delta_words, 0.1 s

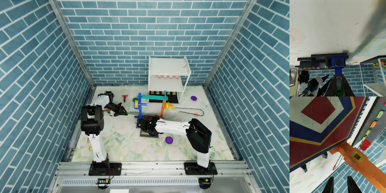R 127 799 412, 42 62 67, -17 -67 72, 23. L -143 820 490, 71 71 -4, 8 -2 100, 10. Camera 892, 0 78 63, 100 0 0

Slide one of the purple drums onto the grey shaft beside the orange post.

R tipaway 0 open 1 L right 9 up 1 away 1 tipaway 1 close 10
